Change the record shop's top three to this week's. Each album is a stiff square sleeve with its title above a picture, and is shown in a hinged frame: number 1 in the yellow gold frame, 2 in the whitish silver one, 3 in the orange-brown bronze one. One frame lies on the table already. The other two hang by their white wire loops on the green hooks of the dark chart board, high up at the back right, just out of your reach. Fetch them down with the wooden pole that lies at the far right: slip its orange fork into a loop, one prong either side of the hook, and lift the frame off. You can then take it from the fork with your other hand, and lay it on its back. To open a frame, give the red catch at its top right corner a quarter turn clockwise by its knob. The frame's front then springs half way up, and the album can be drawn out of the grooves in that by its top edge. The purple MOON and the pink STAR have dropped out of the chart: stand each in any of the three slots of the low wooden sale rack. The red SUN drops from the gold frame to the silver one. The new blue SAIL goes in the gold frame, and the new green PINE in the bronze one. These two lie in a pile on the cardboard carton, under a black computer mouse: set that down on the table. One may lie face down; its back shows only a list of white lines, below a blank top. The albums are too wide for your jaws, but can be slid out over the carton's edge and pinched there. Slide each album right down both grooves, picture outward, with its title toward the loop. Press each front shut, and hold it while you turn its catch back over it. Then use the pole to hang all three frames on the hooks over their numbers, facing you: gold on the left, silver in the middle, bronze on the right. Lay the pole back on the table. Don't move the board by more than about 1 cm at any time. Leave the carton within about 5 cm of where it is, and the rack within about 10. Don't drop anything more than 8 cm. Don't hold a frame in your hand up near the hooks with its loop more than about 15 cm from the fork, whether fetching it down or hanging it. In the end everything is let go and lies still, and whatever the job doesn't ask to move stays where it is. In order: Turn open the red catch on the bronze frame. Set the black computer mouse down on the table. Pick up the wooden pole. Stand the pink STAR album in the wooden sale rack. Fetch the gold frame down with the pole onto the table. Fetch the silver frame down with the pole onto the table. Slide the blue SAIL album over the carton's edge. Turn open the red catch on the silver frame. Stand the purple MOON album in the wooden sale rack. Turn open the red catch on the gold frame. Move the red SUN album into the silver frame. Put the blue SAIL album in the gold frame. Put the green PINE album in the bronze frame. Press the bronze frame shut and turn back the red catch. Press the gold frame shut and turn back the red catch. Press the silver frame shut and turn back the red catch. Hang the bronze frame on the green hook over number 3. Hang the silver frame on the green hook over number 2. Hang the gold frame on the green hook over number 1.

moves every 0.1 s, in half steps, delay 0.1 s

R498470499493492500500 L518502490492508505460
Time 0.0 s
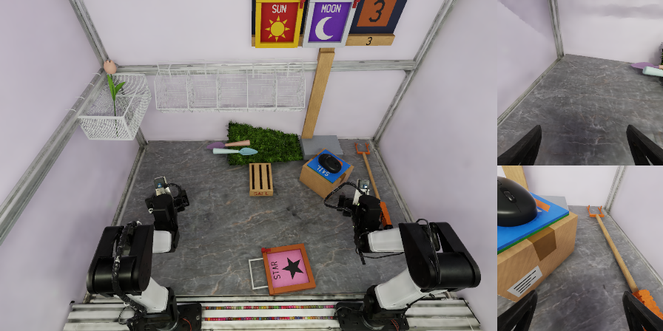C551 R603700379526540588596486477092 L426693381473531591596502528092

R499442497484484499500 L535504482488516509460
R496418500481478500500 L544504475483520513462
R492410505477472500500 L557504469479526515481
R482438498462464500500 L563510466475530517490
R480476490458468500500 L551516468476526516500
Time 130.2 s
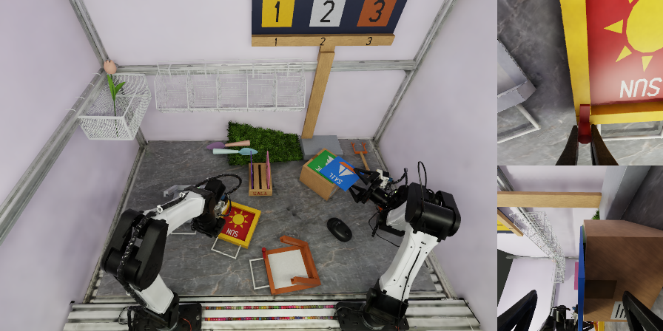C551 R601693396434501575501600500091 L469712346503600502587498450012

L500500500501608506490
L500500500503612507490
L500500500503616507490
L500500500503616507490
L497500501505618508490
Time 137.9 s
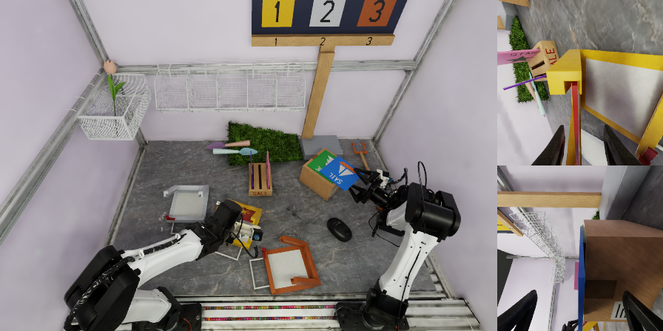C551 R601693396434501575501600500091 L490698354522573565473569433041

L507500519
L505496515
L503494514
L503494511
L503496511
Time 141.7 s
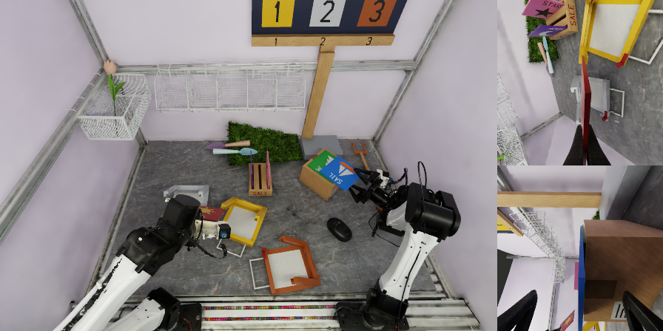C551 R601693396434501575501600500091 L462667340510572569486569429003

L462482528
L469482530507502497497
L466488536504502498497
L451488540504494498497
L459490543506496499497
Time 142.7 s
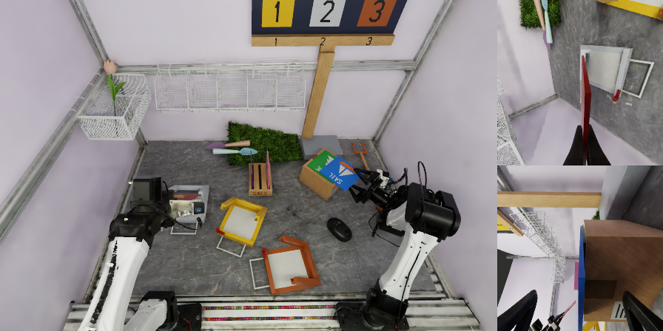C551 R601693396434501575501600500091 L442667353499573568497568427003

L502506515504504498497
L503510514
L503512511
L501520510
L503518507
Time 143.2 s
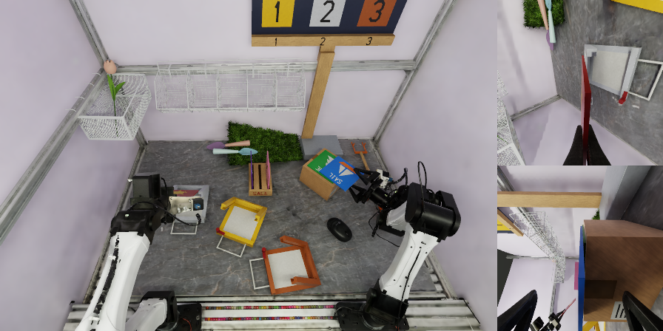C551 R601693396434501575501600500091 L441668357500572570497570428003

L503514502
L504510500
L504508498
L505510496
L503510495
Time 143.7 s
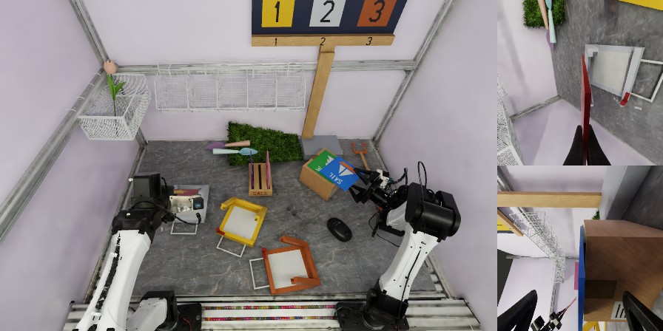C551 R601693396434501575501600500091 L441669358500571570497570429003

L503508495
L502502497
hold
hold
hold
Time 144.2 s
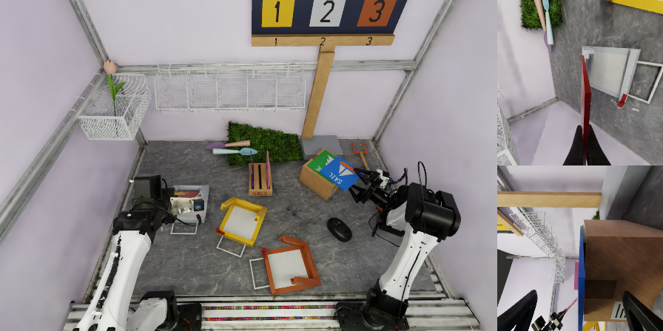C551 R601693396434501575501600500091 L442670357501572569497569428003

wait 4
L499506502497498501497
L498512503
L495514504496498500497
L494518506493498500497
L493520507491496499497
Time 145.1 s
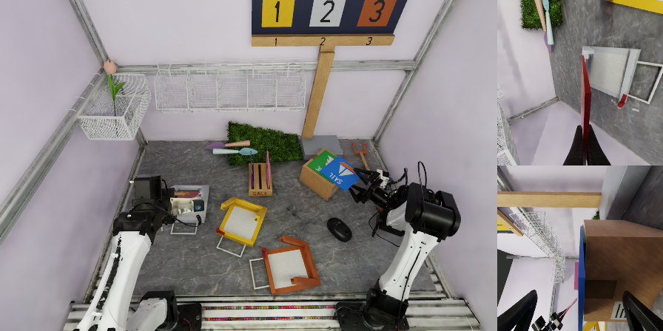C551 R601693396434501575501600500091 L441671357501572569497569428003

L496516507493498500497
L497508505
L498502503
hold
hold
hold
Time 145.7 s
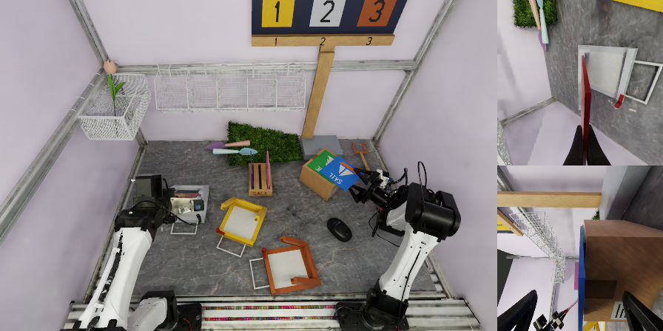C551 R601693396434501575501600500091 L441673358501574567497567426003

hold
hold
L499496502
L499496502
L499496502
L499496502
L499496502
L499496502
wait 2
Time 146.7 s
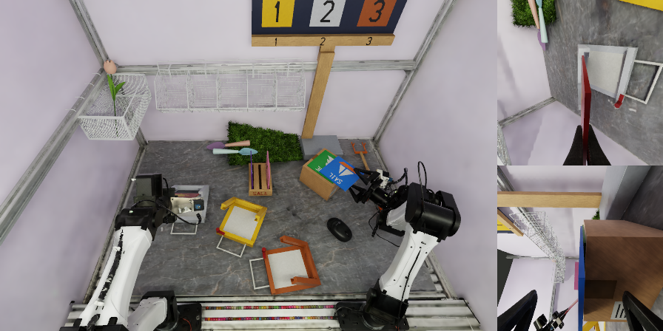C551 R601693396434501575501600500091 L441673358500575567497567425003

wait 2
L502502497507500500497
L503506492513502498497
L503508492512502500497
L503510492507502500497
L504508498
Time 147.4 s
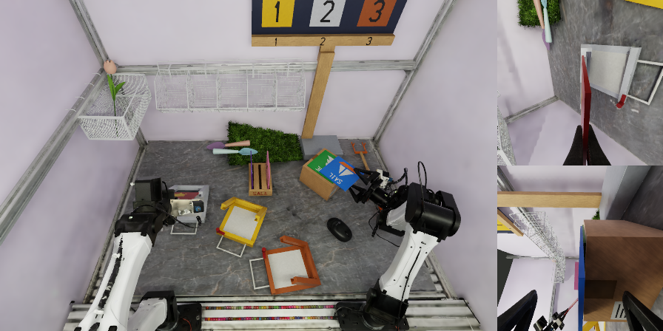C551 R601693396434501575501600500091 L441673358500571570497570429003

L502510497
L503512495
L503514495
L503510495
L502506497
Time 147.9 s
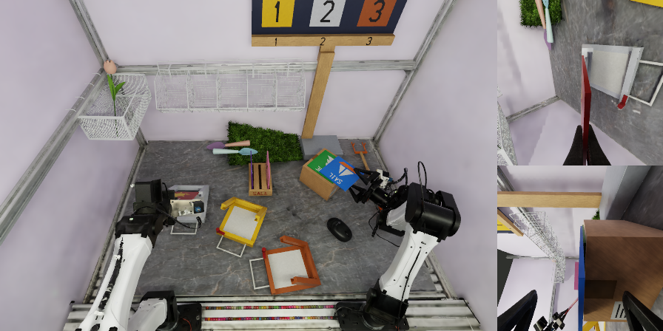C551 R601693396434501575501600500091 L441674358500571571497571429003

hold
hold
hold
hold
hold
